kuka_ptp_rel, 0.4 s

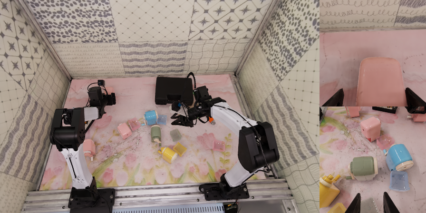R joints 16 95 65 -38 -50 -62, 306 -84 152, 2 80 -60, 100 -4 -2, 30. L joints -2 121 67 22 0 2, 551 293 62, 84 -3 -54, -4 -100 0, 80. Camera -100 9 906, 55 -3 -84, -5 -100 0

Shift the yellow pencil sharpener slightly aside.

L: PTP_REL {A1 0.45, A2 -8.16, A3 -2.51, A4 -6.86, A5 7.44, A6 5.01}
